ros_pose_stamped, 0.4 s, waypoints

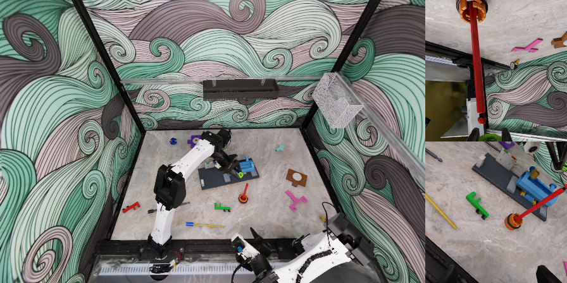R 22 -48 171, 84 27 -48, 50 -72 47, 69. L 267 -47 199, -40 -67 -63, 80 -59 11, 21. Camera -114 61 905, 64 1 -77, -1 -100 -2
right_pose: {position: {x: 0.0219, y: -0.0477, z: 0.1706}, orientation: {x: 0.777, y: 0.367, z: 0.507, w: 0.065}}
right_gripper: {position: 0.0690}
left_pose: {position: {x: 0.2669, y: -0.0465, z: 0.1992}, orientation: {x: 0.815, y: 0.388, z: -0.358, w: 0.238}}
left_gripper: {position: 0.0209}

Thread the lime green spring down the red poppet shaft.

right_pose: {position: {x: 0.0224, y: -0.0485, z: 0.1709}, orientation: {x: 0.778, y: 0.368, z: 0.504, w: 0.070}}
right_gripper: {position: 0.0698}
left_pose: {position: {x: 0.2382, y: -0.0666, z: 0.2171}, orientation: {x: 0.775, y: 0.405, z: -0.419, w: 0.245}}
left_gripper: {position: 0.0159}
